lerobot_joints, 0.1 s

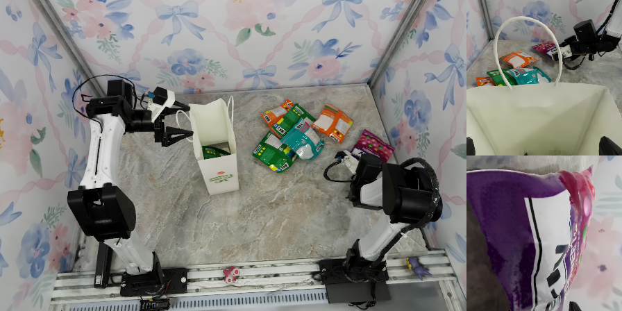R joints -13 104 24 50 24 -78, 356 -459 33, 67 -58 -46, 37 -29 89, 33. L joints 3 105 106 -76 75 75, 372 165 326, 12 -96 -26, -99 -12 0, 83. Camera -103 46 970, 49 0 -87, -5 -100 -2
{"right_j1.pos": -13.2, "right_j2.pos": 104.3, "right_j3.pos": 23.9, "right_j4.pos": 50.0, "right_j5.pos": 24.2, "right_j6.pos": -77.6, "right_grip.pos": 35, "left_j1.pos": 3.2, "left_j2.pos": 104.9, "left_j3.pos": 105.6, "left_j4.pos": -76.0, "left_j5.pos": 74.9, "left_j6.pos": 74.9, "left_grip.pos": 90}

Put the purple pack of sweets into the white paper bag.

{"right_j1.pos": -13.1, "right_j2.pos": 103.8, "right_j3.pos": 23.7, "right_j4.pos": 50.1, "right_j5.pos": 24.6, "right_j6.pos": -77.2, "right_grip.pos": 28, "left_j1.pos": 3.2, "left_j2.pos": 104.9, "left_j3.pos": 105.6, "left_j4.pos": -76.0, "left_j5.pos": 74.9, "left_j6.pos": 74.9, "left_grip.pos": 87}
